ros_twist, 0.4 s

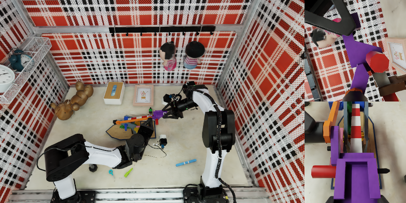R 372 -133 171, -4 83 -56, 100 5 0, 40. L 312 -51 181, 95 -31 -9, -1 26 -96, 24. Camera -133 -64 879, 64 0 -77, -1 -100 -1

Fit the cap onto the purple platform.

right_twist: {linear: {x: 0.001, y: -0.001, z: 0.000}, angular: {x: 0.00, y: -0.01, z: 0.02}}
right_gripper: {position: 0.000}
left_twist: {linear: {x: -0.011, y: 0.002, z: -0.002}, angular: {x: 0.01, y: 0.01, z: -0.03}}
left_gripper: {position: 0.000}
